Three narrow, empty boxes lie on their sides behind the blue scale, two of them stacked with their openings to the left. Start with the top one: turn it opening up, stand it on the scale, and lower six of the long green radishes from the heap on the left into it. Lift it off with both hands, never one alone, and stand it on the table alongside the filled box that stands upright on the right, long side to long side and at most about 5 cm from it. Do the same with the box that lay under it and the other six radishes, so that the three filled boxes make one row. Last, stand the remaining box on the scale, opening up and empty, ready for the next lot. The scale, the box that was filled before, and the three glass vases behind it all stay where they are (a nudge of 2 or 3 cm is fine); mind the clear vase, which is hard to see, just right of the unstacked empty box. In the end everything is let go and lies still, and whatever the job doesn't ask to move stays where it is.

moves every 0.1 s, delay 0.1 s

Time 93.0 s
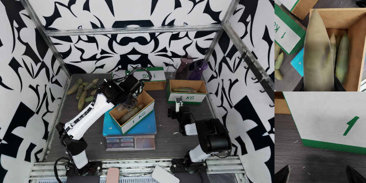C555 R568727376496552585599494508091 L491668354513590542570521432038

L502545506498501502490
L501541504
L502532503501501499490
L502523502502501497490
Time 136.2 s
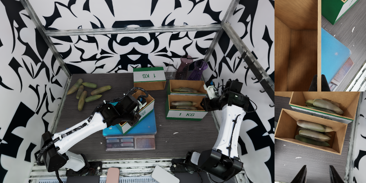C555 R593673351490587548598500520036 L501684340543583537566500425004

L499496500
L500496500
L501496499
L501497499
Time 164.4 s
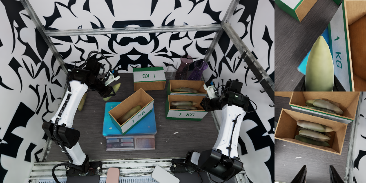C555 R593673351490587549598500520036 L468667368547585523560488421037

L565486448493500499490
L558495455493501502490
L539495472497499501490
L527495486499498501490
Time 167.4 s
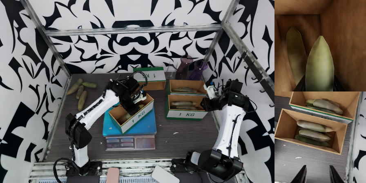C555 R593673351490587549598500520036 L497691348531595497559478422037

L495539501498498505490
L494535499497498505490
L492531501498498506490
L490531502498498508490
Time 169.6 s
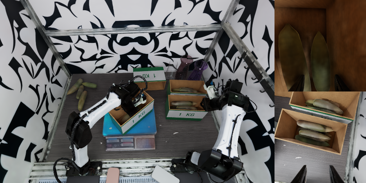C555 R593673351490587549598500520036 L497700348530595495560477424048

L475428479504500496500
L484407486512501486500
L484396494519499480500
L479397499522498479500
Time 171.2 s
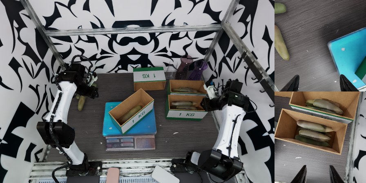C555 R593673351490587549598500520036 L430684375514596525594494468065

L433528536496484509500
L433525538497484508500
L440521536498486507500
L446519532498487506500
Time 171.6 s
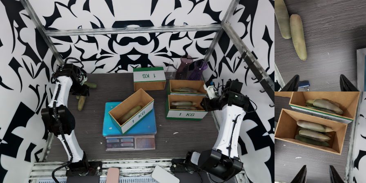C555 R593673351490587549598500520036 L408698386503599516599499485065

L462510523500491505500
L474502515500493503500
L487493505501495501500
L493489501501497501500
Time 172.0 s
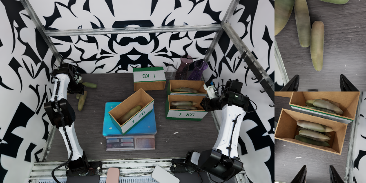C555 R593673351490587549598500520036 L396706395497599514600504493065

L496489496
L497489496
L497489496
L497489497
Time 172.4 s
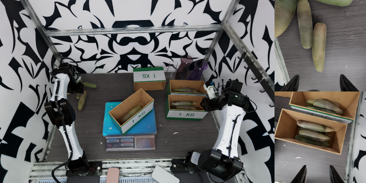C555 R593673351490587549598500520036 L396706395496599514600504494065

L497491497
L497493497
L499495498
L500496499
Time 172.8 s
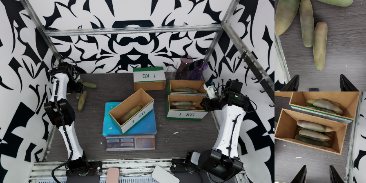C555 R593673351490587549598500520036 L395705394496599514600504495065

L501496500
L500497501
L500497501
L500497501
L501497501
L501497501
L500497501
L500497501
L500497501
L500498500
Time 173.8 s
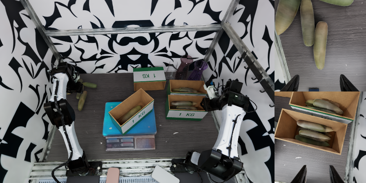C555 R593673351490587549598500520036 L395704394496599514600504496065

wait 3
L499511501499501499500
L498522503496502499500
L496543506494502498505
L494562509492502497505
L495574507492502497500
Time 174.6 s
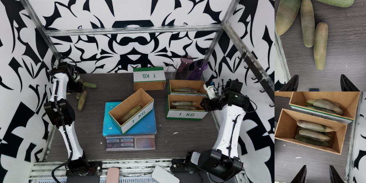C555 R593673351490587549598500520036 L395704395496599514600505495067

L497577502492502498500
L500569498493502498500
L501560500495502498500
L501552499496501498500
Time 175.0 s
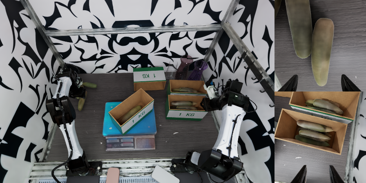C555 R593673351490587549598500520036 L393723395498600507600503495069

L502549494494501498500
L503539493494501498500
L502531495495501498500
L502526495495501498500
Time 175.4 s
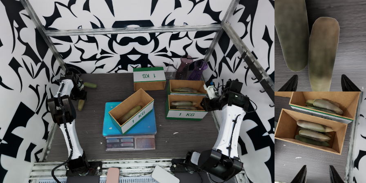C555 R593673351490587549598500520036 L393730395498600506600503494069

L502525494495501498500
L503525493495501498500
L503526493494501498500
L503523493495501498500
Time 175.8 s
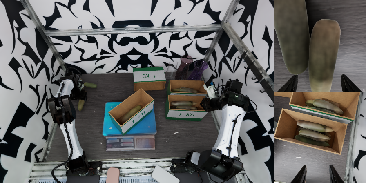C555 R593673351490587549598500520036 L393731395498600506600503494069

L502515495496501498500
L502504498
L501498501
L501497501
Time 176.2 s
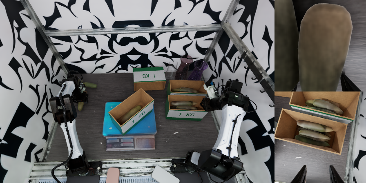C555 R593673351490587549598500520036 L394737393499600501600501493069

L500497501
L500497501
L500497501
L499497501
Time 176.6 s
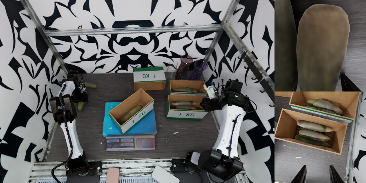C555 R593673351490587549598500520036 L394737393500600502600500493069

L499497501
L499497501
L499498501
hold
hold
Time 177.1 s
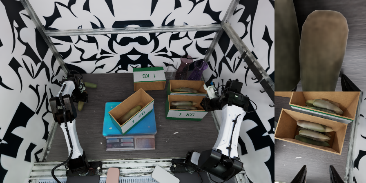C555 R593673351490587549598500520036 L394736394500600503600500493069

hold
hold
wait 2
L500500500500500500460
L500500500500500500460
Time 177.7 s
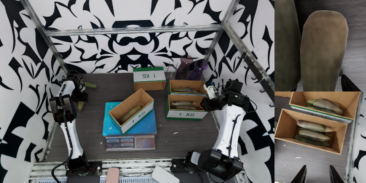C555 R593673351490587549598500520036 L394736394500600503600500493061

L500500500500500500460
L501501500500500500461
L501501500500500500461
L501501500500500500461
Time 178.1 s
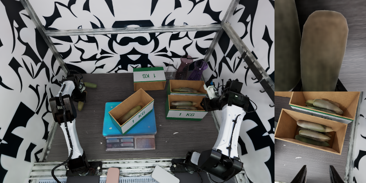C555 R593673351490587549598500520036 L394736394500600502600500493040

L501500500
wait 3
L502488494
L504476488498501499490
L507451497504502499490
L510426506511504500490
L526409502516508499490
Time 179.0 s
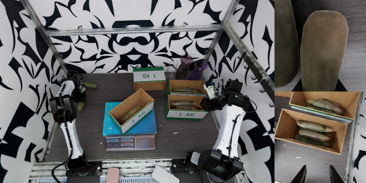C555 R593673351490587549598500520036 L395734392501600499600499493040

L541402493520512498490
L559409478518516496490
L569423467515519494490
L569435465513520494490
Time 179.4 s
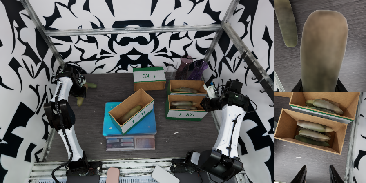C555 R593673351490587549598500520036 L406708389503599515598500482040

L565440466513519493490
L563439467514520493490
L563437467514520493490
L563436467515521492490
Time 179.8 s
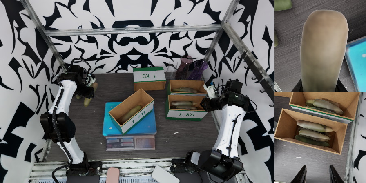C555 R593673351490587549598500520036 L427690379513596524593497463040

L563437466514522492490
L561436468515521491490
L560432471516520491490
L559433474517516492490
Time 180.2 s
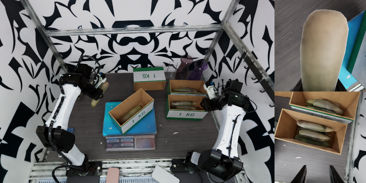C555 R593673351490587549598500520036 L447675369524592529582497443040

L559435476517511493490
L566457471511508495490
L570478467505505498490
L565495468501503501490
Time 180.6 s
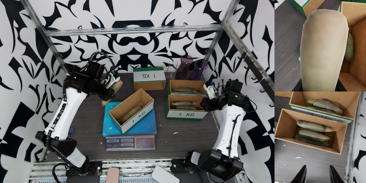C555 R593673351490587549598500520036 L469660360534588533570500428040

L559502475500501502490
L542502490501498502490
L530500498502497500490
L514493504504496498490
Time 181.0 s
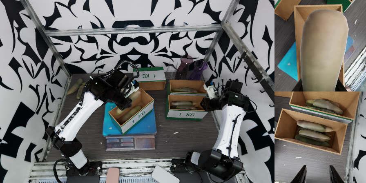C555 R593673351490587549598500520036 L489664348533591525563498422040

L505489507506496497490
L502486507506496497490
L503486507506497497490
L503486507506498496490
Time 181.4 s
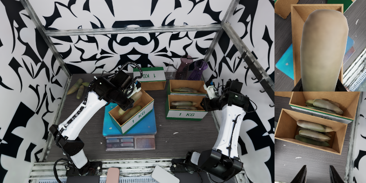C555 R593673351490587549598500520036 L490665348531592525565499424040

L504488507506498496490
L504491506505499497490
L505491505505499497490
L504492504504500497490
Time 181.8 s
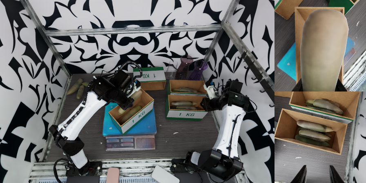C555 R593673351490587549598500520036 L490664349531591527566500425040

L503493503503500497490
L501494502
L500495500
L499496499
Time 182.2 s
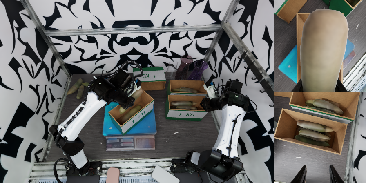C555 R593673351490587549598500520036 L491663350533590529566501425040

L498497499
L498497499
L499498499
L499499499
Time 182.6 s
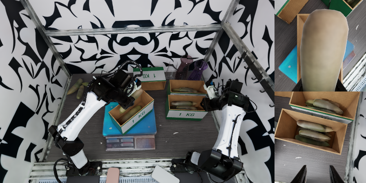C555 R593673351490587549598500520036 L491662350533589530566501425040

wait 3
L499512500497500504490
L499523499495499507490
L499543499491499512490
L499563498486499517490
L502575499483500520490
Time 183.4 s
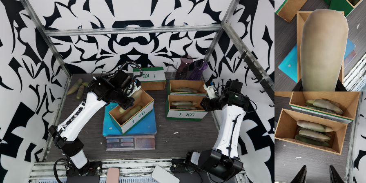C555 R593673351490587549598500520036 L490665350531591528566501425040

L505580500483500520490
L503572499485500518490
L499562497487500515490
L497553496489500513490
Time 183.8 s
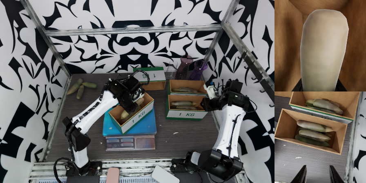C555 R593673351490587549598500520036 L492684351516598515566500425040

L495550495490500513490
L493546494490500513490
L493543493490500512490
L492533492491500510490
